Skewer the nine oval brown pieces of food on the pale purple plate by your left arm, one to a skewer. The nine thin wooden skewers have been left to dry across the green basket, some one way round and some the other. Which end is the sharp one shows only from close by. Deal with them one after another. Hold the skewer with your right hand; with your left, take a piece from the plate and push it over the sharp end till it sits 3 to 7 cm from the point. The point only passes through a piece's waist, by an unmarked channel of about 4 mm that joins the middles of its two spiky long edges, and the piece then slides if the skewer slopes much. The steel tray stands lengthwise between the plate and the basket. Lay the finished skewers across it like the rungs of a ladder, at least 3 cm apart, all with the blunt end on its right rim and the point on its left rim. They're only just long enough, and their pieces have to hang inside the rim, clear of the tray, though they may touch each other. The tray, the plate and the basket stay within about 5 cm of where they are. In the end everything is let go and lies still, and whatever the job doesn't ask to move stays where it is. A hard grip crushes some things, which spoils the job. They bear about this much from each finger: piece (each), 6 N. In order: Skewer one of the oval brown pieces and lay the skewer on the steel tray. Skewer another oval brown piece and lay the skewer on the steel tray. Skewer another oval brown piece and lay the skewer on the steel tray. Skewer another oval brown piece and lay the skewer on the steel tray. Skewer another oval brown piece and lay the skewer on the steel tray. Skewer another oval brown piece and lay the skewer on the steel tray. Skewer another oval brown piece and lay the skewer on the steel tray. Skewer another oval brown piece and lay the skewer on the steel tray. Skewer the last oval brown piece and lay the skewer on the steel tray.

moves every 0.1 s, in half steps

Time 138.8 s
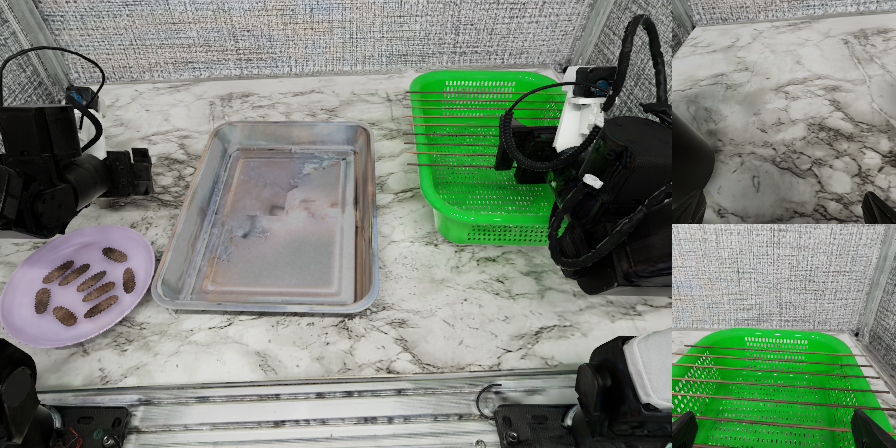C548 R567582373497504600600500503091 L410606380487548587599510509092

R500490500492500499500 L501484487492500499500
R500480500485500501500 L498466476484500496500
R499464502475498499500 L498442461476500495500
R500458506467498498500 L498422454471500493500
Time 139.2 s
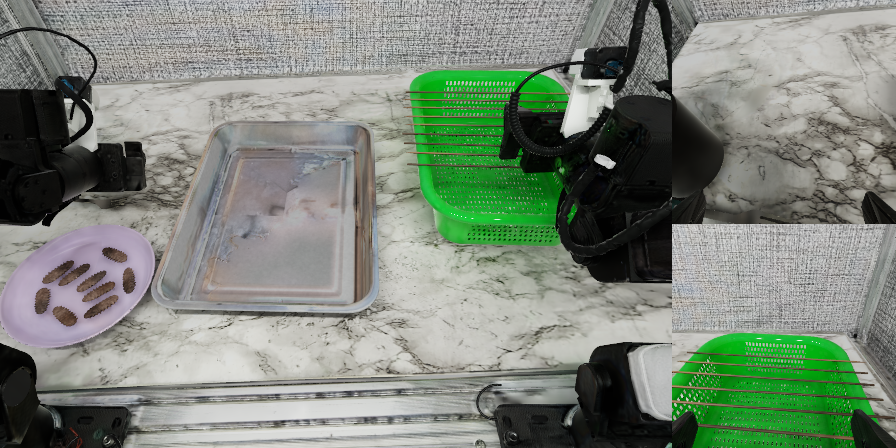C548 R567575373497507600600500503091 L410599377487552584599511508092

R499488504462498498500 L496448454469500492500
R494516504447496499500 L496480437454500491500
R492530505436496499500 L496504419442500491500
R488516510434496499500 L497506411436500489500
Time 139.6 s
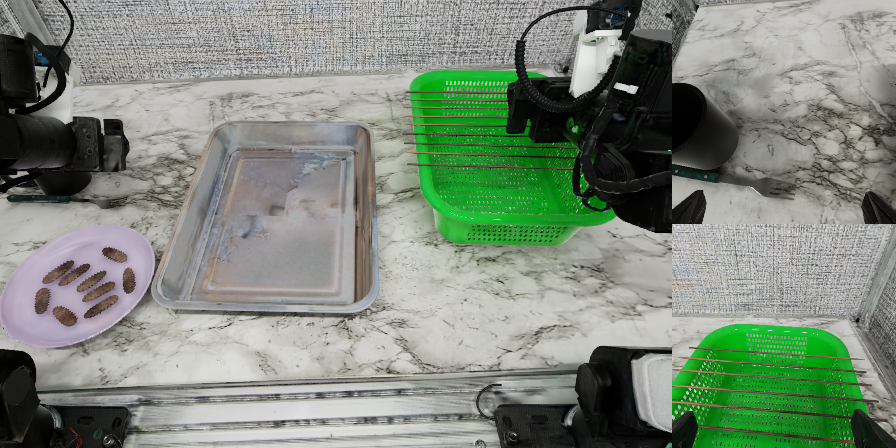C548 R567571376496526597600501504091 L409591371489566574599509507092

R486504510439496498500 L498496409438500487500
R482520508435496497500 L499506406438500487500
R480532507431496495500 L501518402436500489500
R481530506431496495500 L503524403434502488500
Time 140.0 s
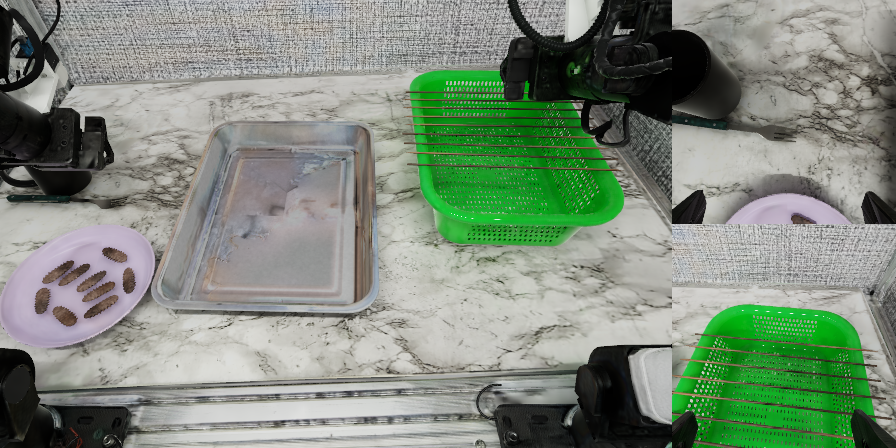C548 R564568381494550586600502506091 L409589361492583555600507505092

R483522504436498495500 L502528404434502488500
R486520503436498493500 L502526404436504489500
R485518501438498494500 L502522404437504491500
R490520492453500495500 L504512427453506493500
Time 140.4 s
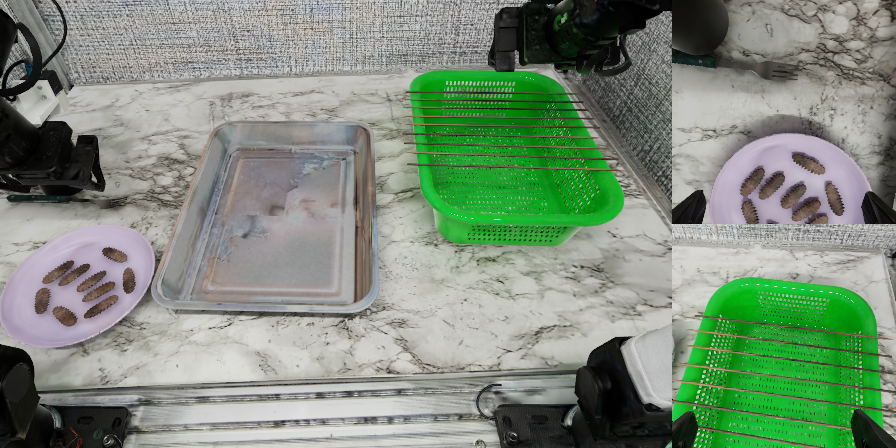C548 R561567386493571570600502507091 L408593350495596529600504504092

R492520488455500494500 L503508435458506493500
R493518485457500494500 L502504439462504494500
R491506496461498496500 L500504442463504495500
R492506493470498495500 L502500456472504494500
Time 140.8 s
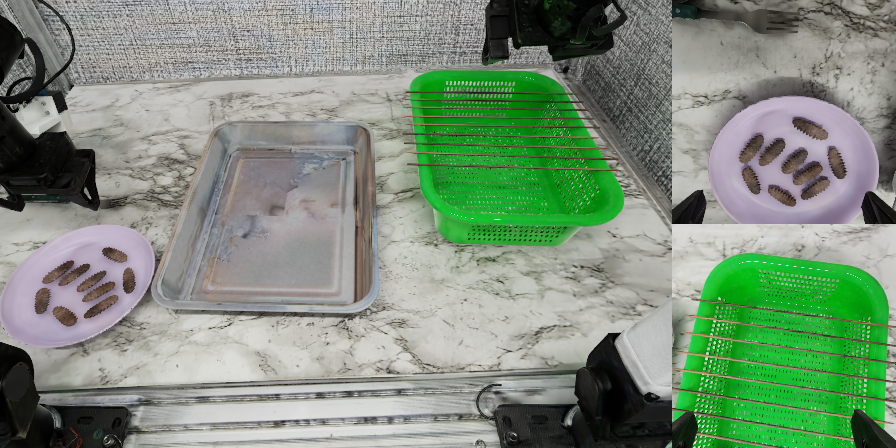C548 R560568387494582556600502508091 L408594344497599513600502502092

R492508486470498495500 L502498460474504495500
R492506488470498495500 L503496465476502495500
R491502496470498495500 L503496465478502496500
R493506497470500495500 L503498465479502494500
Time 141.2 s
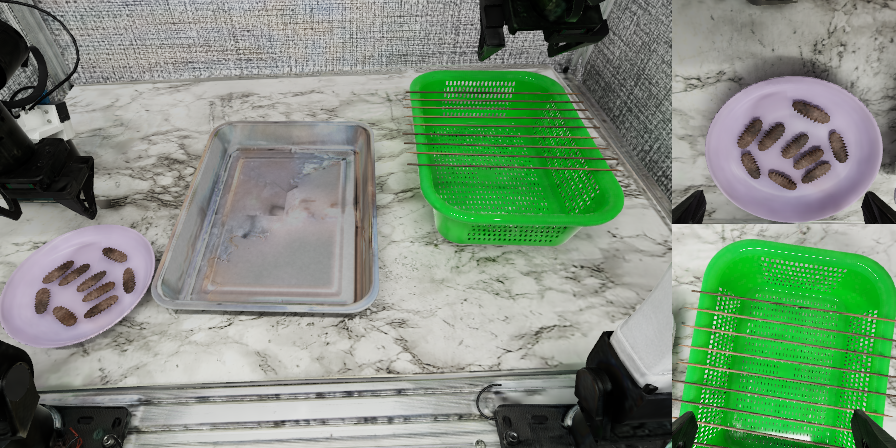C548 R559568389494588547600502508091 L408595341498600505600501501092

R493508491468500494500 L502496471484502496500
R491508490467500496500 L501494479489502496500
R494506487472498496500 L502492484491502496500
R496508481478500496500 L501492485493500497500
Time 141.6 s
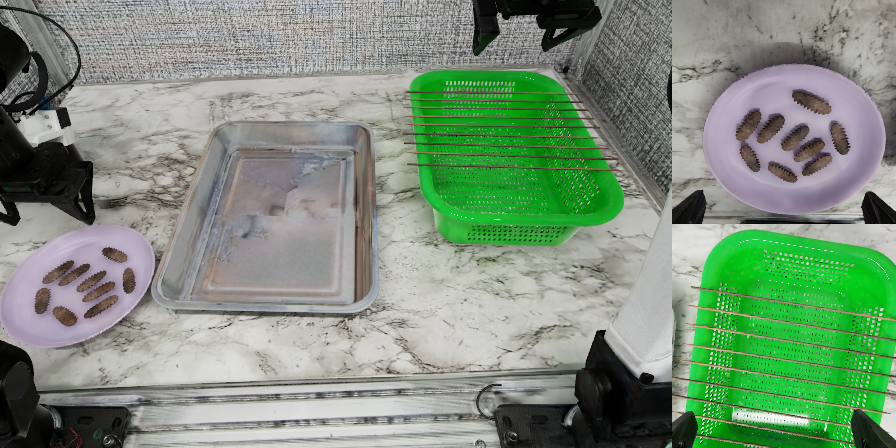C548 R558567392494592538600502509091 L408595339499600502600501500092

R498510476482500495500 L501492485493500497500
R498508478488500498500 L501492485493500497500
R499504487493500497500 L502492488494500498500
R499504491493500497500 L501496492
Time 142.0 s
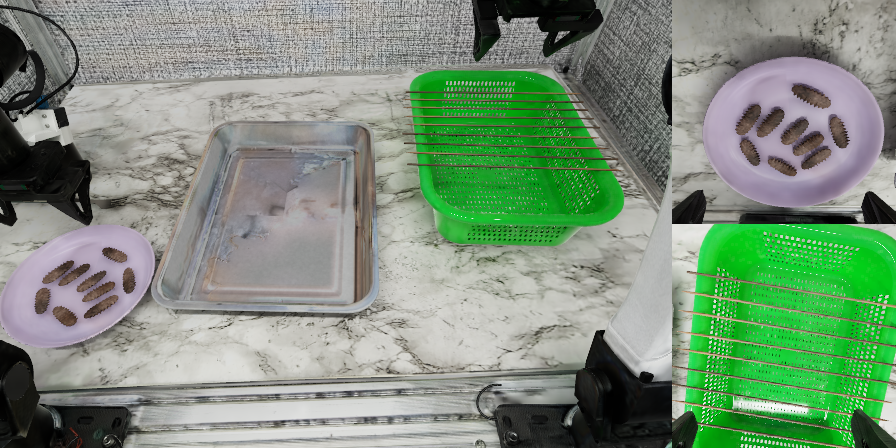C548 R558568389495594533600502509091 L408594338500600500600500500092

R498502495 L502498494
hold
R501504498
hold
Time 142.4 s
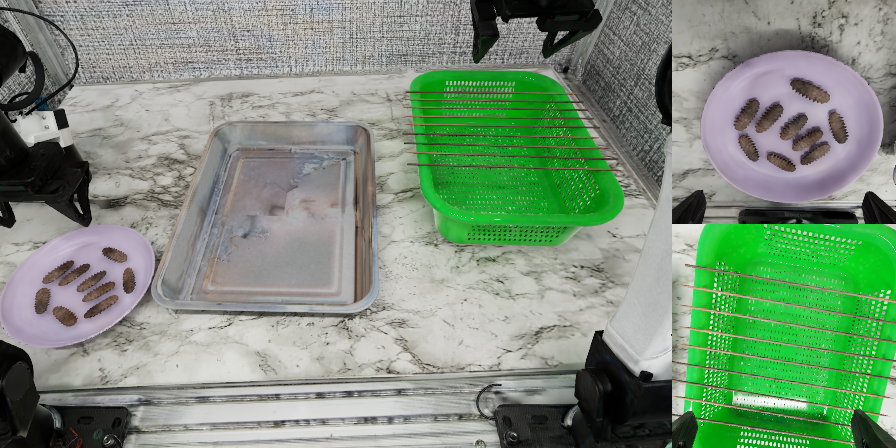C548 R557568388496595531600501509091 L408594337500600498600500500092

hold
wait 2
R499504497502492501495 L499504502500494500495
R497508492504486501495 L502506501500490500495
R493516485506472502491 L503512499500480500491
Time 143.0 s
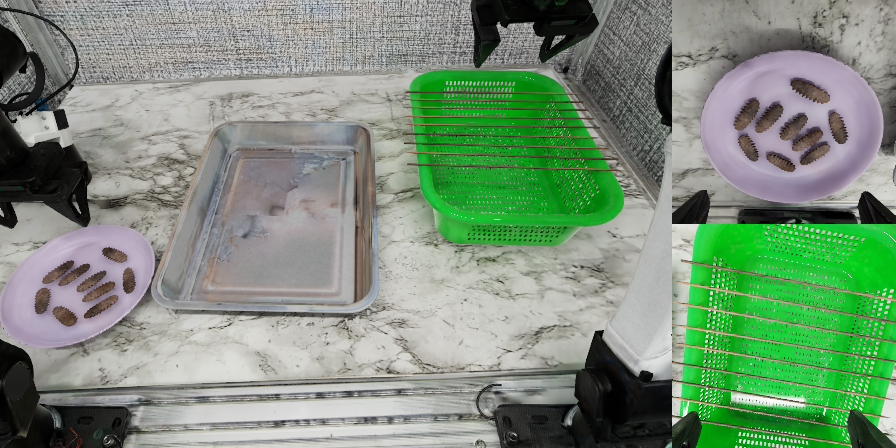C548 R558570388496595530600501510087 L408594337500600498600500501087

R490514477510462502491 L503516497503472499491
R484500475517452506491 L507522494502462501491
R481492476522446508491 L508528490500456500491
R481494478522442510491 L509528488500452500491
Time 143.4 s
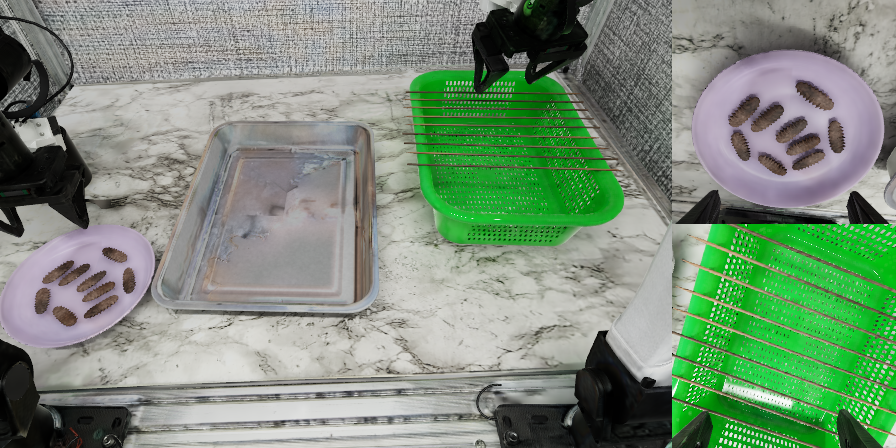C548 R556576382489596528595502531072 L409597337500600498598500518073

R481502478522440510491 L508526490502450501491
R478506479520438510491 L508526490504448501491
R479508475519436512491 L510526491504448501491
R478506474519436512491 L510526491504448501491
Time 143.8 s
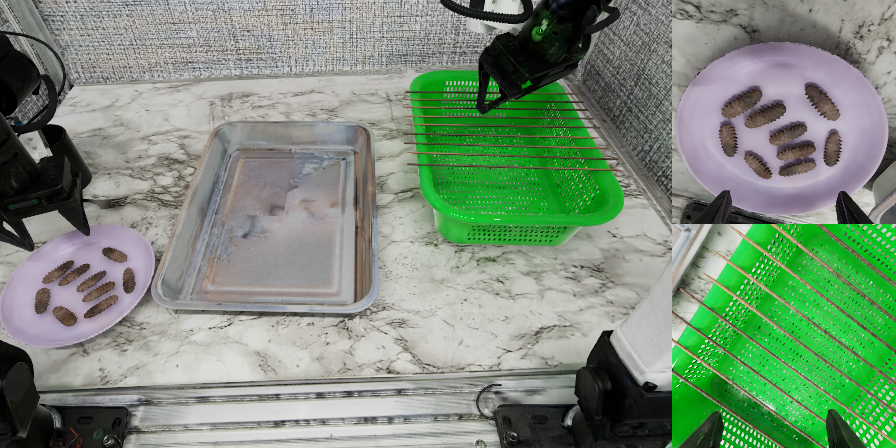C548 R554580378479594527583503555059 L410600335501600497592501540059

R478506473518436513491 L510528491504448501492
R475506469518436513491 L508530490504448501495
R475506469518436515491 L508532490504446501500
R474506467518436515491 L507534492504450501500
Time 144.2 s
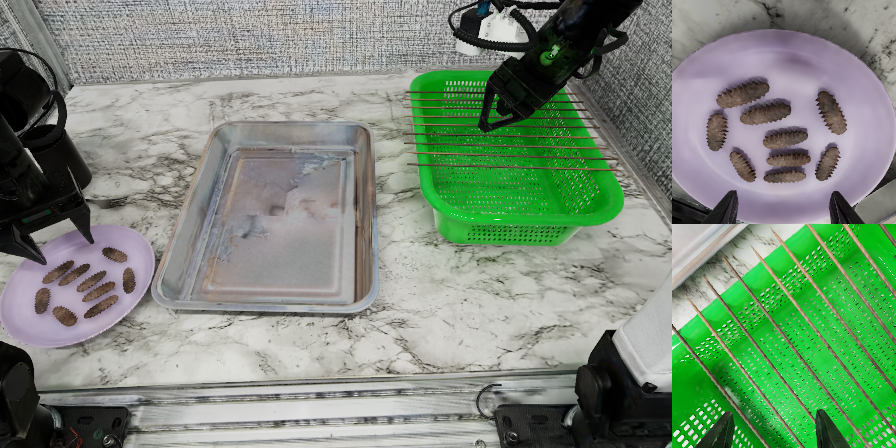C548 R552585374468592522565504576045 L411605334501600497580501560053

R475506465517436517491 L507534494504452501500
R476508463514436518491 L504540495506460502500
R477510464513440518491 L503542497506468502500
R480506469509452516491 L503534497504478501500
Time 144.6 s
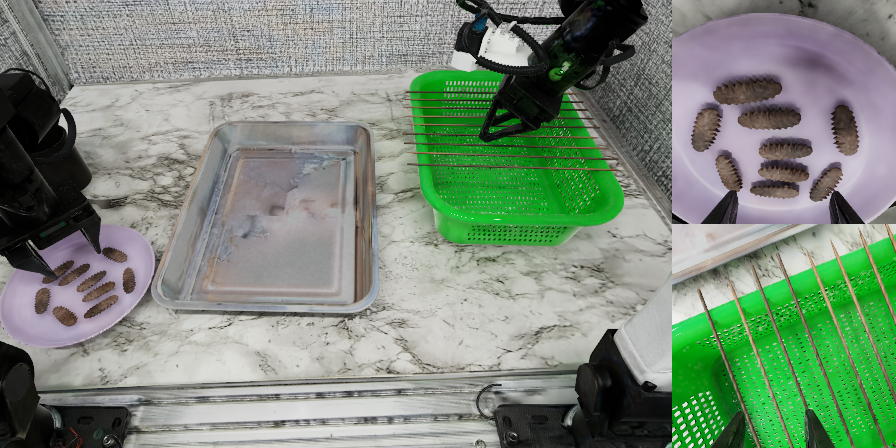C548 R550587371458589518542501591032 L411610333501600498568501573053

R480514467505458515491 L502526501504486501500
R482518468501462515491 L502522501504490501500
R485522466497466514492 L501526496501494503500
R488520470495470513495 L503524493
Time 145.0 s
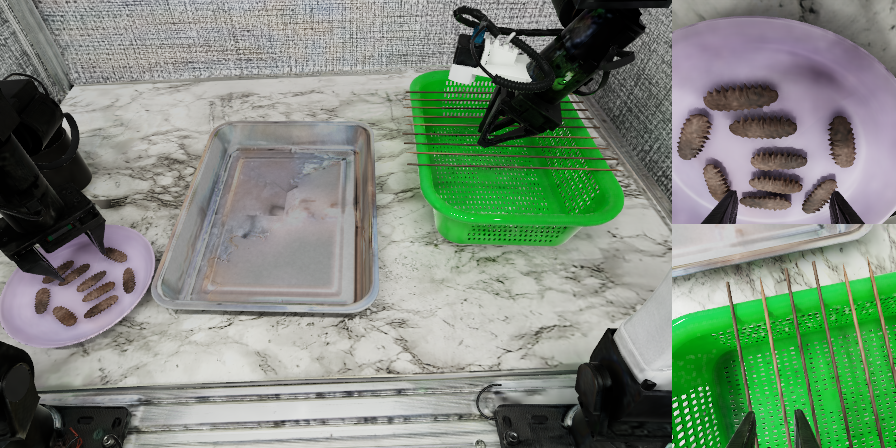C548 R549589369454588513525499597020 L412612334502600500565499576053

R489518472495472513500 L503524493
R490518475497474514500 L501526492
R491518478497474514500 L500528489
R490510481497480514500 L500524489
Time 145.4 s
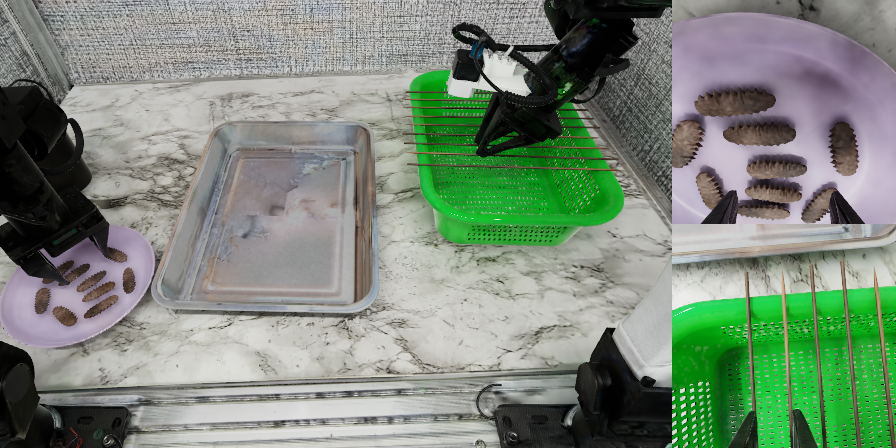C548 R548592368451587507514500599019 L412614334501600501565499576053

R490504481495486513500 L499518491
R491496484496492511500 L499514491
R493492485498496512500 L500514489
R492490486498498512500 L500512489
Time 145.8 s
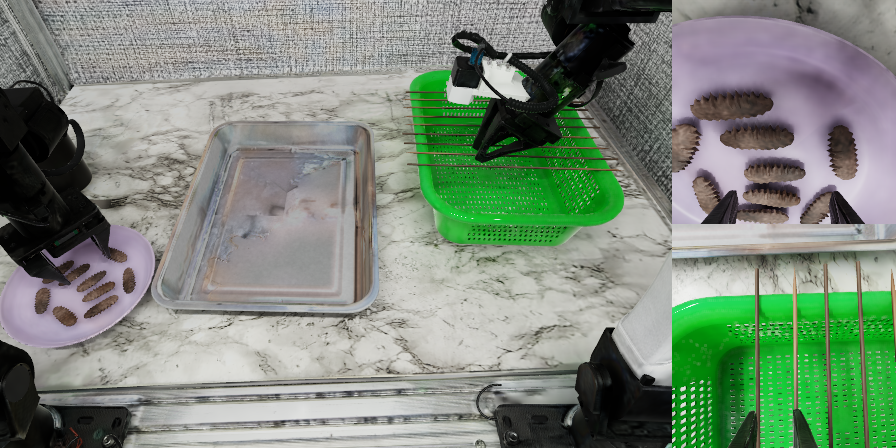C548 R548593367450587504510501599019 L412615335501600501565498576053

R494490487498498512500 L501512487
R494492487496498509500 L500510489
R495494490498498506500 L498506493
R496498494 L497504497
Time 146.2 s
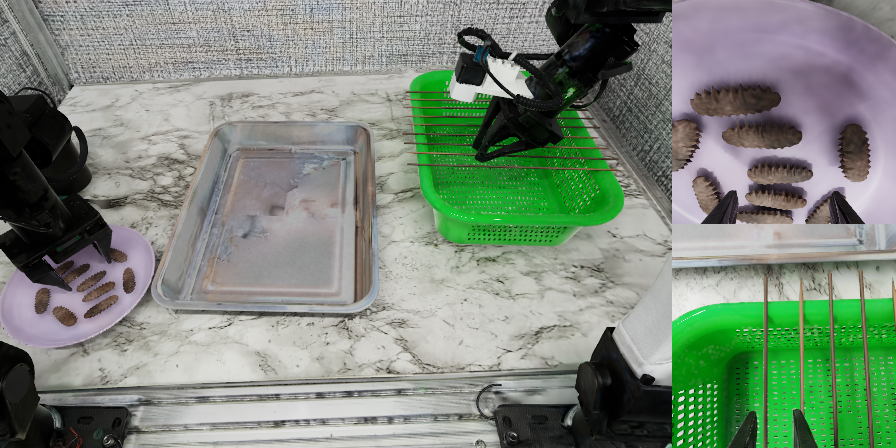C548 R548592366447585503509502600019 L412616333502600500564499577053

R497498497
hold
hold
hold
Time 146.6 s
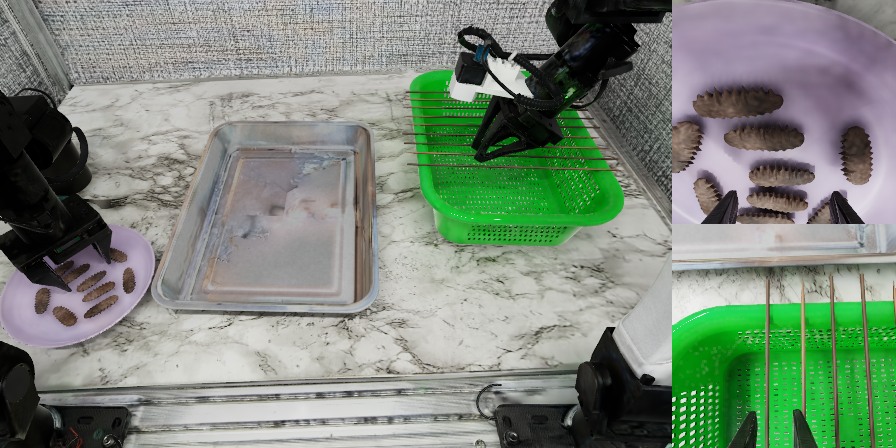C548 R547592366446584503509502600019 L412616333501600500564500577053

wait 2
R500492511
R500482523
R500486528
R498500527
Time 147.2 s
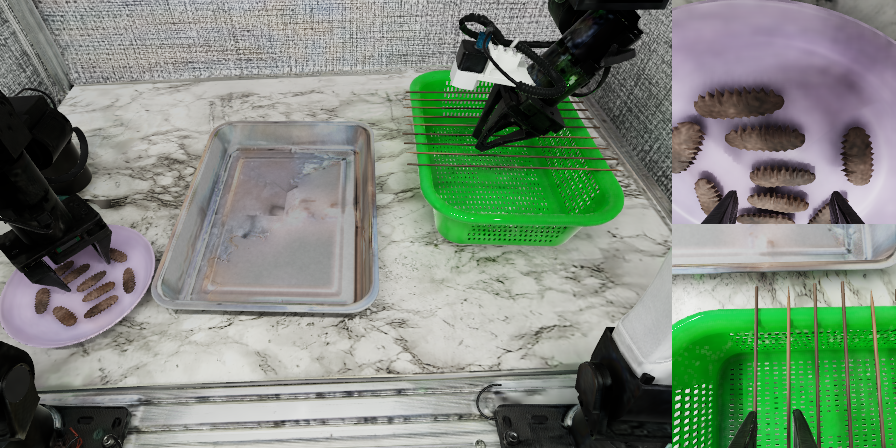C548 R547589368446584505509500600019 L412616333500600500564500577053

R498518516
R498522516494502500500
R500518517
R501510515
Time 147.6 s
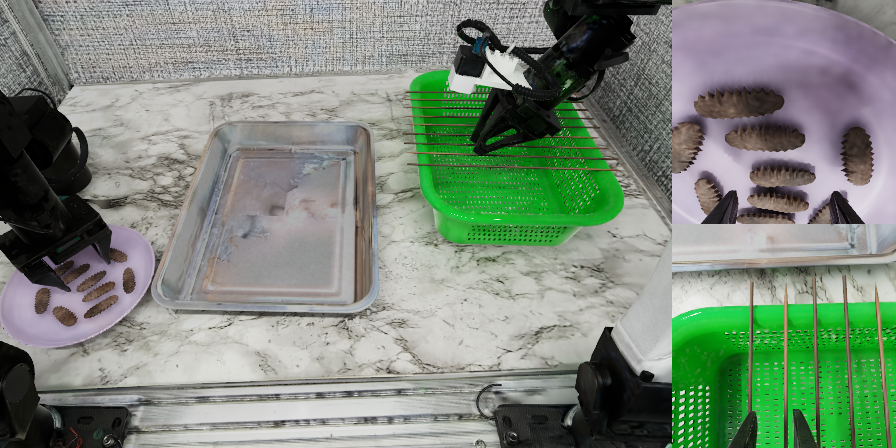C548 R547592369446584502509503600019 L412616333500600500564500577053

R499504515
R499502515
R499502515
R501502515
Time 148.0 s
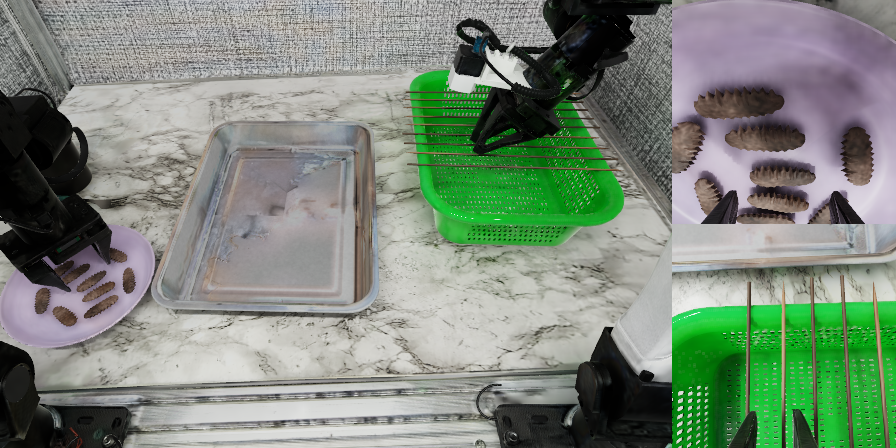C548 R547591370446584503509503600019 L412616333500600500564500577053

R499504513
R500506506
R499504504
hold
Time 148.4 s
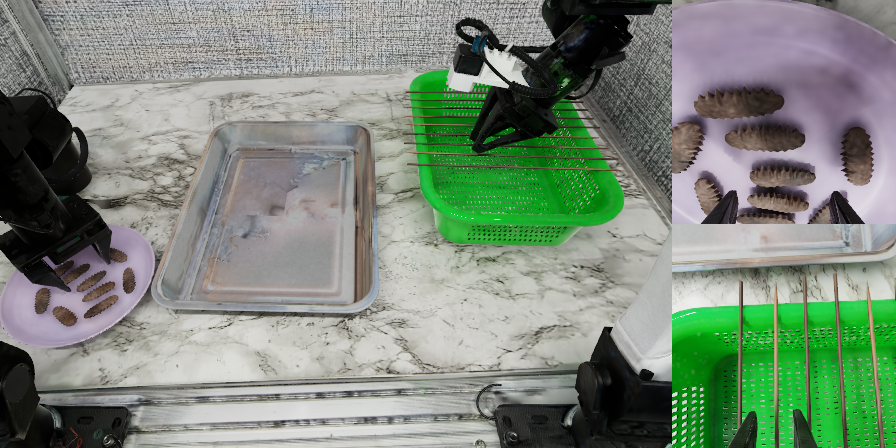C548 R548592371446584503510503599019 L412616333500600500564500577053

hold
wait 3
L501506498
L501514498
L501516498
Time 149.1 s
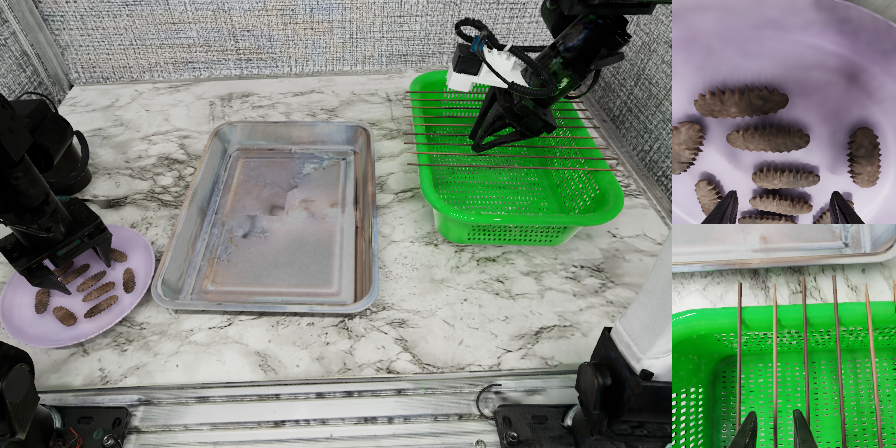C548 R547592371446584503510503599019 L412617332500600499564501577053

L501516503
L500518504
L500514506
L500514506
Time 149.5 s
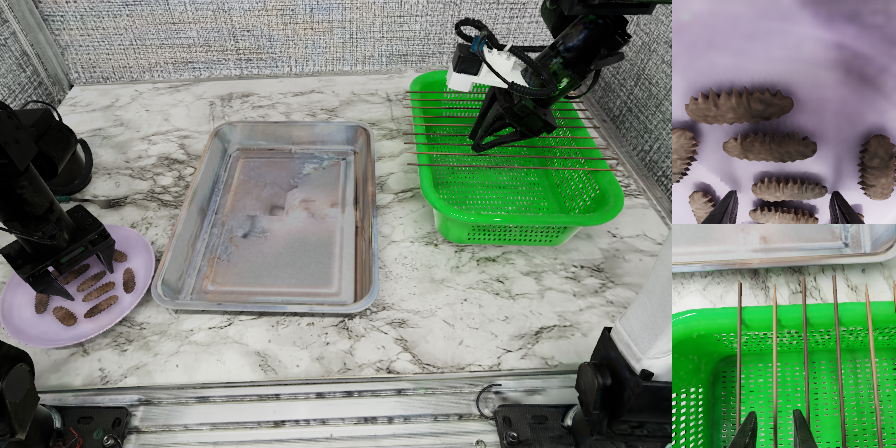C548 R547592371446584503510503599019 L412620332500600499564501577053

L499514508
L500512506
L500508506
L500502506
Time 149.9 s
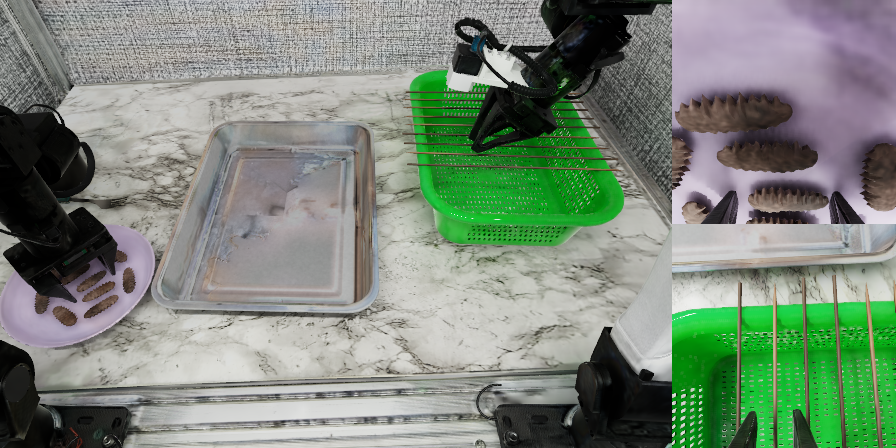C548 R547592371446584503510503599019 L412621332500600499564500577053

L500500506
L500502504
hold
hold
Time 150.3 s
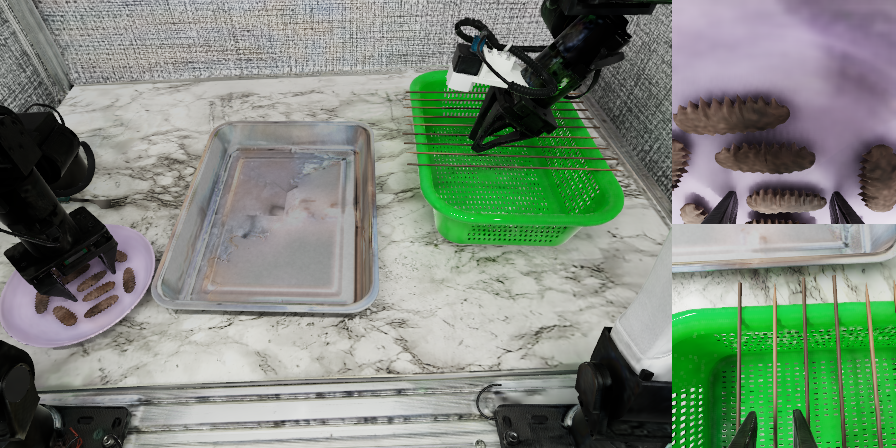C548 R547592371446584503510503599019 L412621332500600499564500577053

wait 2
R500512500
R498524499
R498532499 L500502500500498500493
R498540495498498499500 L500502500500498500493
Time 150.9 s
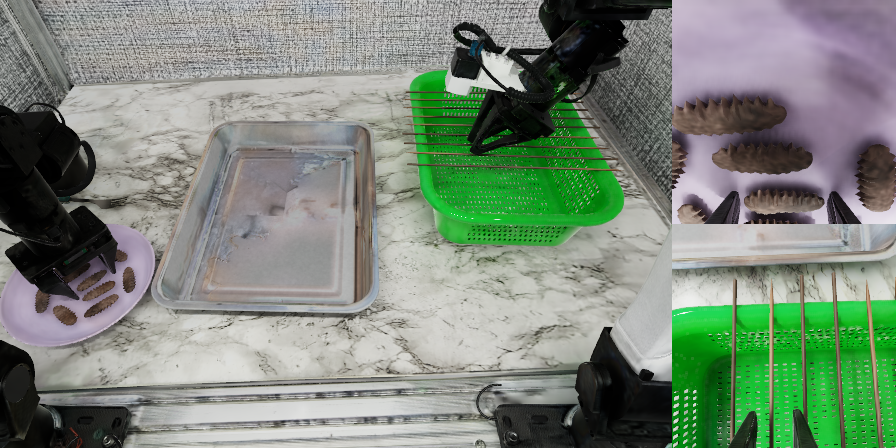C548 R547594371446584504510502599019 L412621333500600500564500576049

R500540496
R500540496
R501530496
R501520496
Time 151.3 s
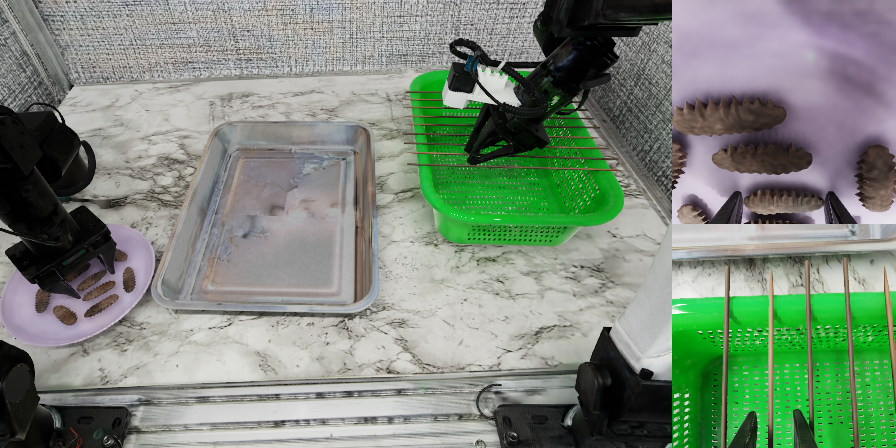C548 R547598371447585503510502600019 L412621333500600500564500577047

R500512496500500500495 L499502497498498499493
R500510494500500500495 L499502497498498499493
R501510492497500501492 L499502497498498499495
R499508491497500501493
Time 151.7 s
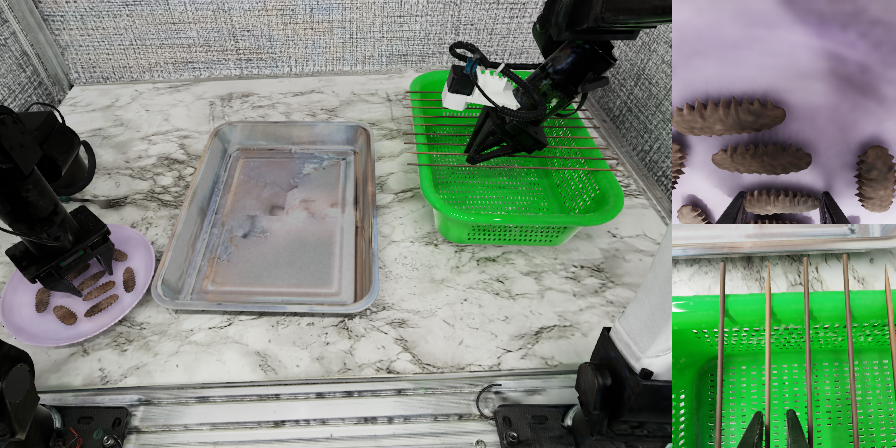C548 R547599371447585504510502600009 L412621333500600500564500577041

R500504494497500501495
R500504494500500500495
hold
hold
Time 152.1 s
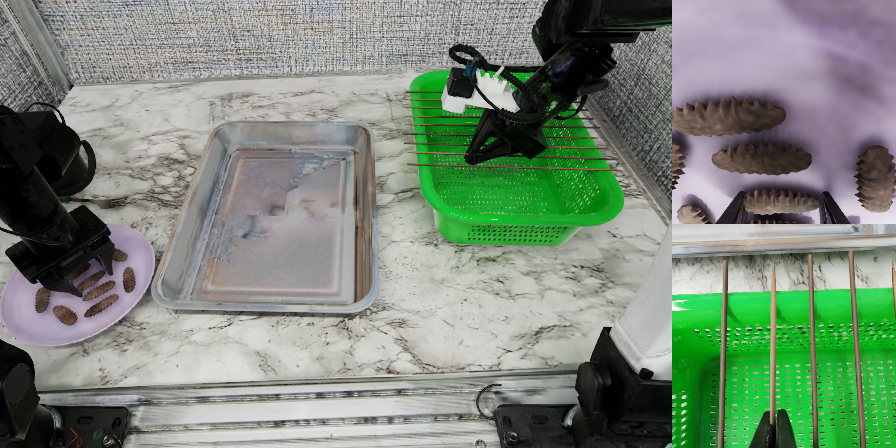C548 R547600371447585503510502600001 L412621333500600500564500577041

hold
hold
R501494498499500502506 L501496498
R501490498 L501492498
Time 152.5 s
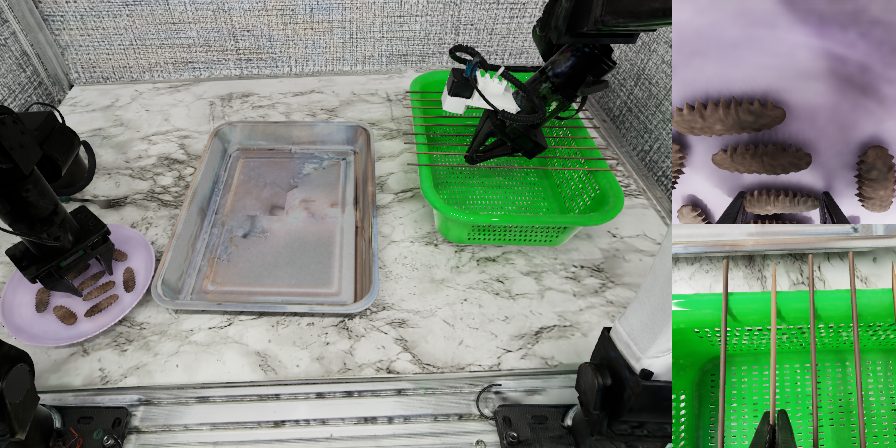C548 R547600371447585504509501600001 L412621333500600500564500577041

R501478498 L499480497
R499468497 L499470497
R499460497 L499464497
R499456502 L501460503
R500460504 L501466503
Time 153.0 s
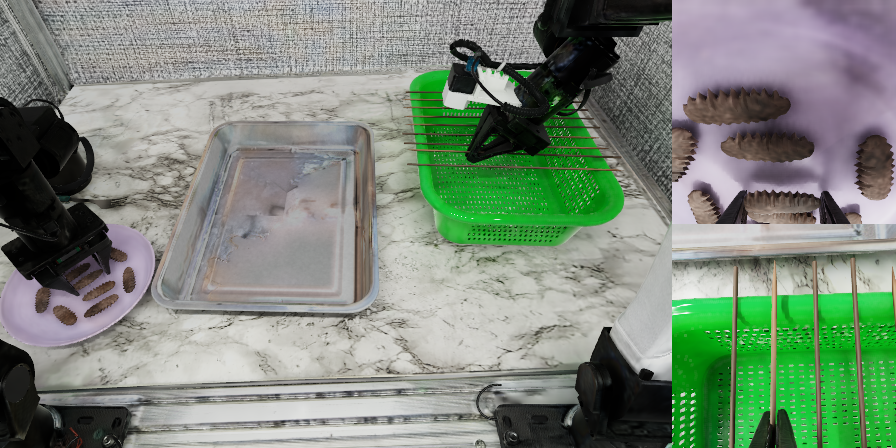C548 R547598370447584502509504600001 L412620332500600498564501577041

R500468504 L499472502
R500472504 L499476504
R502474507 L500478504
R501474509 L500478506
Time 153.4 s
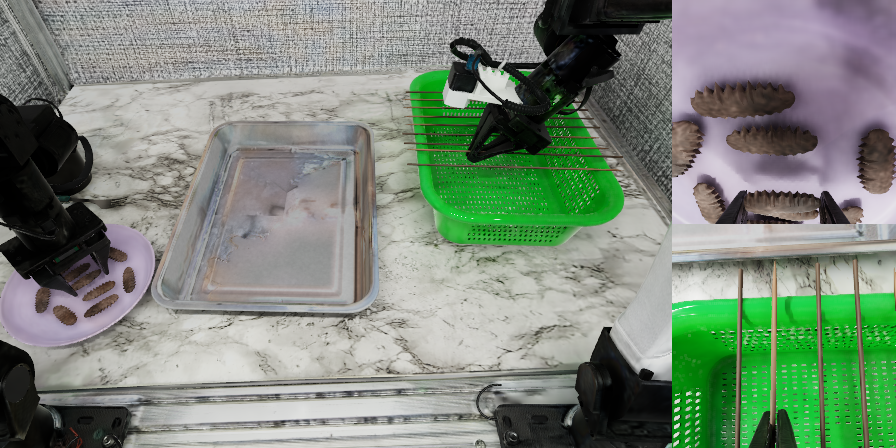C548 R547597370446584501509505599002 L412619332500600497564502577041

R501472509 L499478508
R501476509 L499482508
R499484504 L500488504
R498490499 L501496498
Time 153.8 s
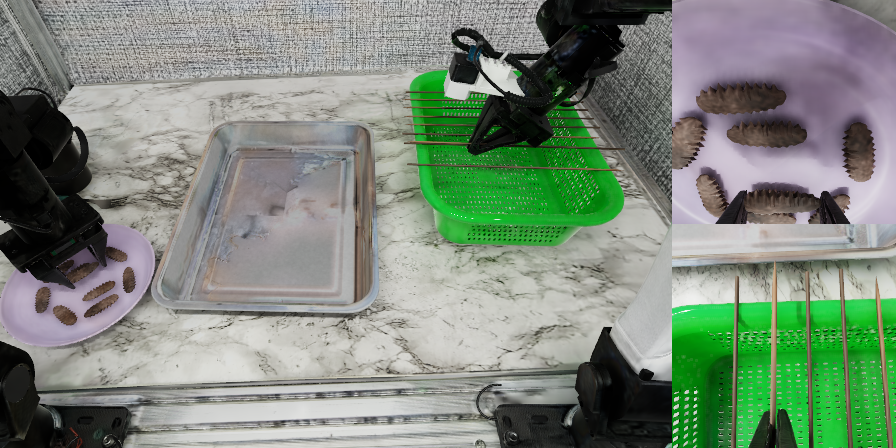C548 R547595371447584503509503600002 L412616333500600499564500577041

R498494499
hold
hold
hold
R497490501 L501500503500522500500
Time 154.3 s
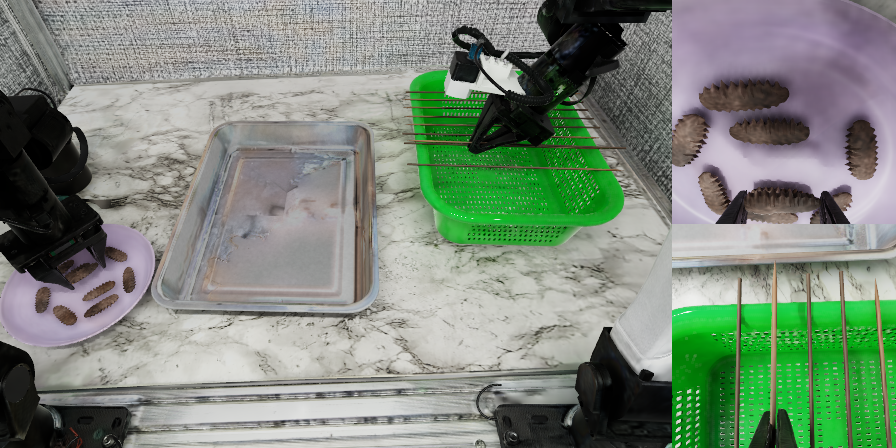C548 R547594371447584503509503600002 L412616333500600499564501577041

R497480501 L501500503500546500500
R489472500500500500500 L501500503500582500500
R484468496498502499500 L499500502500608500500
R469474492494502500500 L499500502500628500500
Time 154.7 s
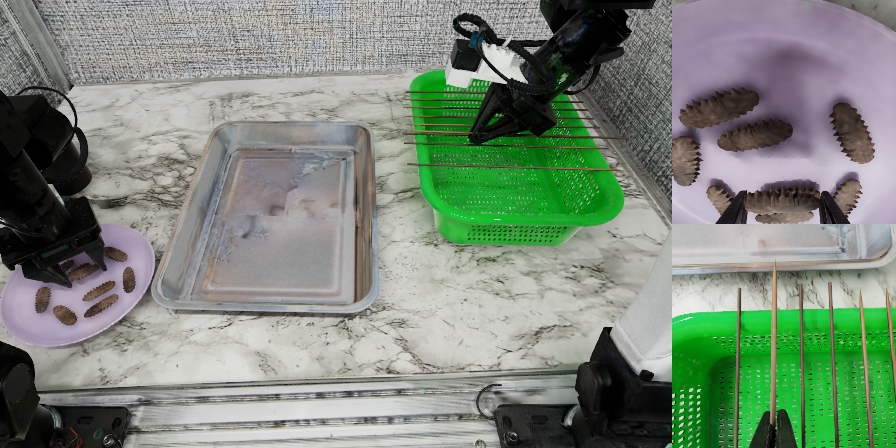C548 R546590371446584504509501600002 L412616332501600499586500551041

R455482489491504501500 L499500502500636500500
R444492490489506500500 L499500502500642500500
R440498490489508500500 L499500502500644500500
R438498494489510500500 L501500503501646498500
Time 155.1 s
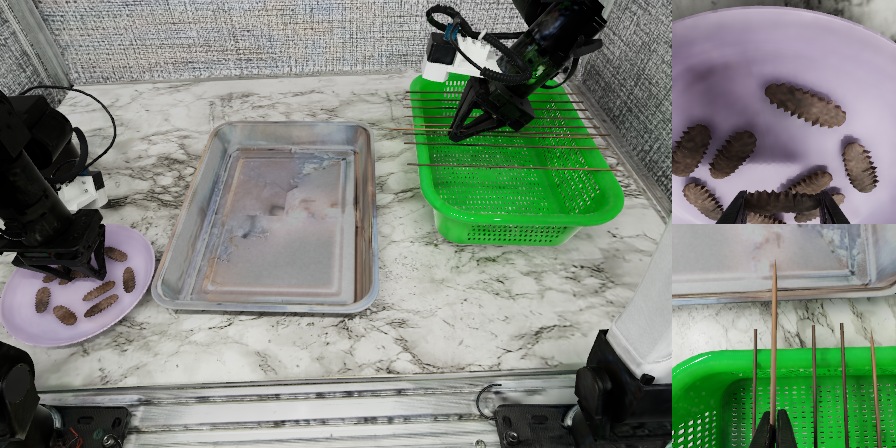C548 R537588369446584500508505600002 L412616332501600498599499489041

R437500497491510501500 L501500503501646498500
R438500500491512501500 L499500502502630501500
R437500504494512500500 L499500504502614501500
R436500506494512500500 L500476506503580503500
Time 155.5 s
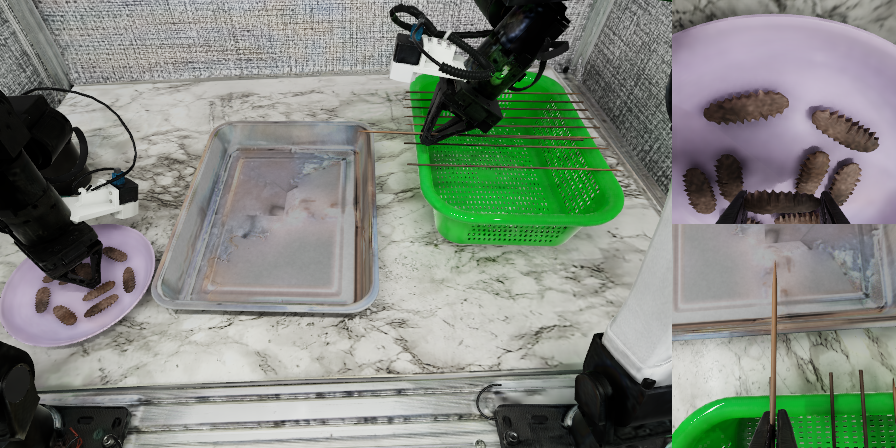C548 R527588367446584497510510599002 L411616332500600498577498436041

R435500508494512500500 L499454508505554504500
R436500510496512500500 L502436522513540511500
R438504511494512500500 L506432530518538515500
R436510510492512499500 L509448533522538521500
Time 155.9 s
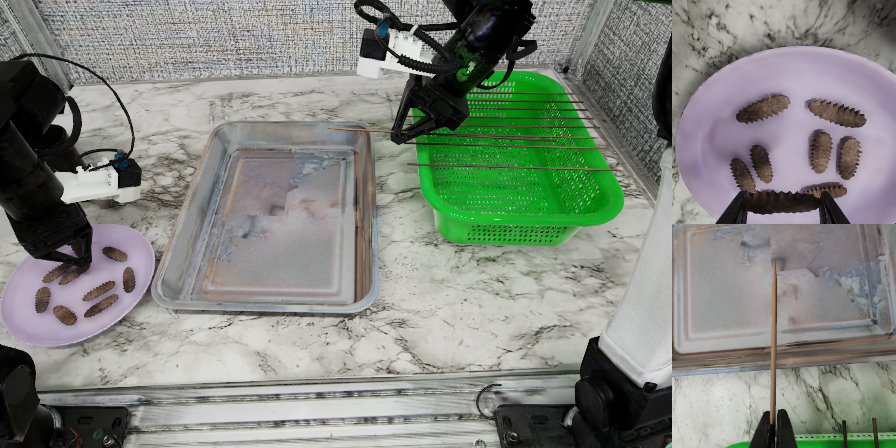C548 R517585366445584496512513598002 L412606336496600507562508422041

R436512512492512499500 L507460537524538522500
R434520511490512498500 L505468543528536523500
R434528511488512498500 L505468553534536524500
R434528511488512498500 L506466562539536521500
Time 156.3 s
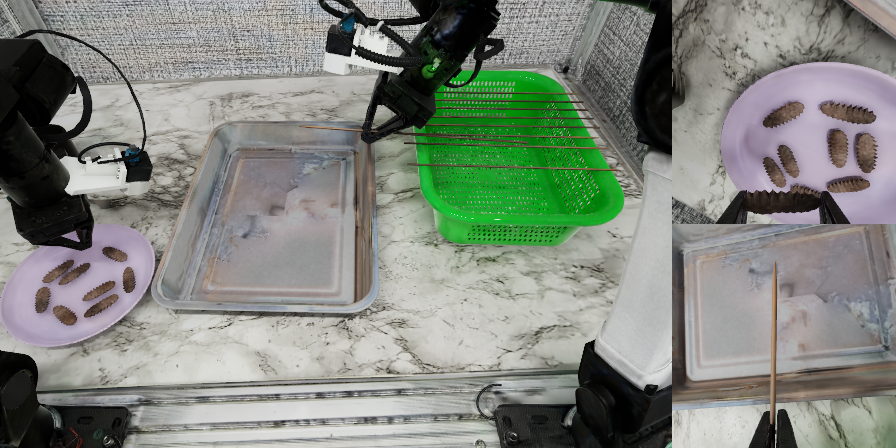C548 R507584365444583494514517597002 L414601340489597520546523414041

R435528514490512498500 L508466565542536520500
R435526514490512498500 L508472565542536518500
R432528515490512498500 L510480564543536516500
R430528514490512498500 L515482563544536513500
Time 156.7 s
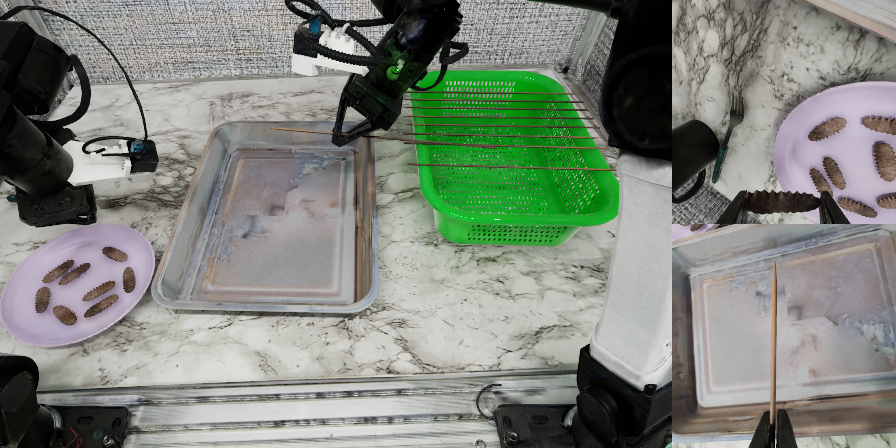C548 R497585364444582491517522596002 L415596347487591540530542414041

R431530512490512498500 L519480569547536511500
R432532511490512498500 L522478572550538508500
R431532512490512498500 L526476574551538506500
R429532514492512499500 L529476575552538503500
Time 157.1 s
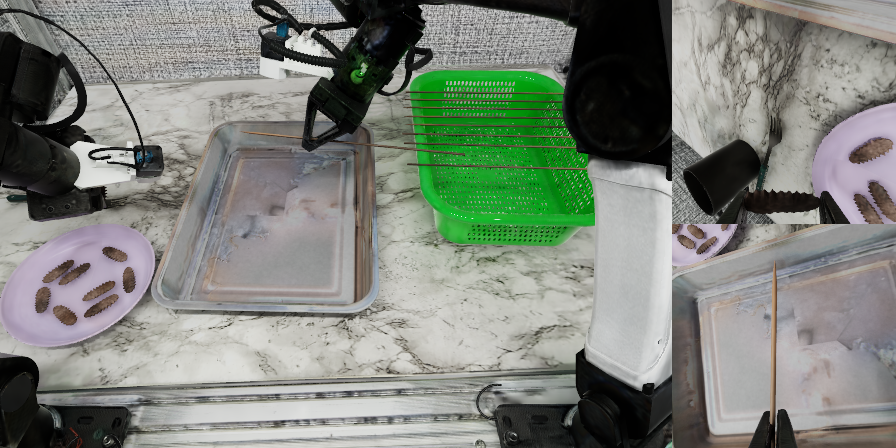C548 R487586363443582489519526594002 L417595354491581558515559420041

R429534514492512499500 L536474575556538500500
R429536512492512499500 L536474575557538496500
R429536512492512499500 L536470575558538494500
R431534512492512499500 L539464577560538493500
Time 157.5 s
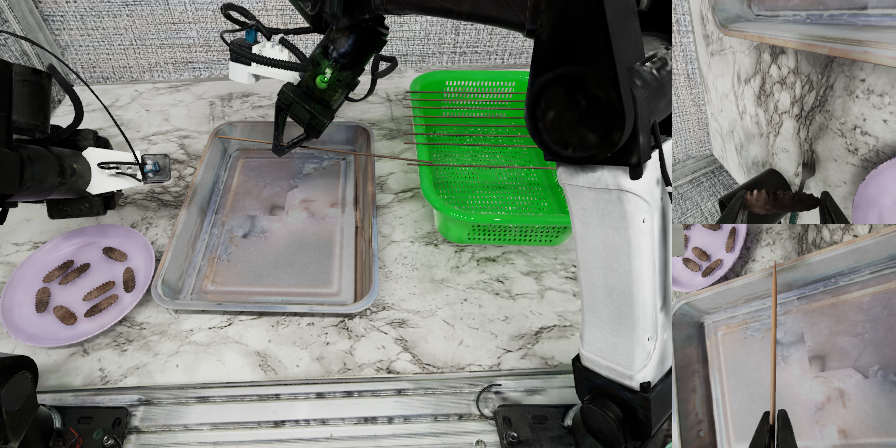C548 R478587362442581487521530593002 L420596361501570571506571430041

R435534514492512499500 L543460574560538493500
R451532516494510500500 L536466558547530494500
R458532514494510500500 L534462551545528494500
R461532513496508499500 L534460547545526494500
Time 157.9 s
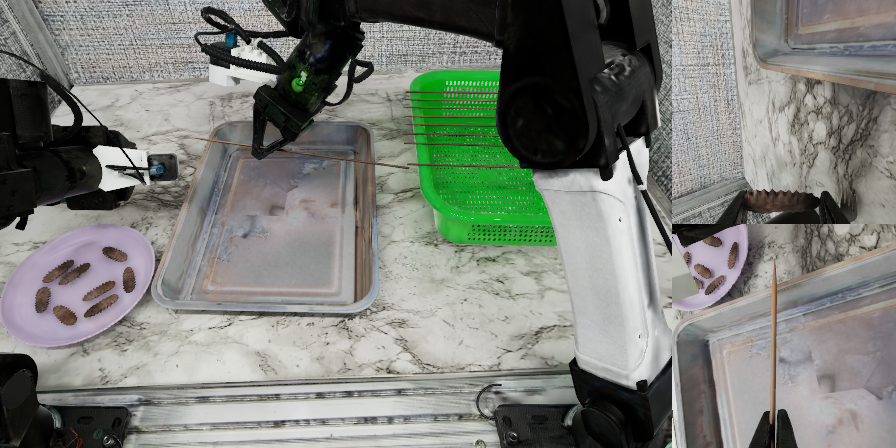C548 R471588362442580486525534591002 L424595369515554583500584446041

R459530512496506499500 L530470539541526494500
R462532511 L530474528533520498500
R470532512498506499500 L529470520529516498500
R477534510496506499500 L529470513526512499500
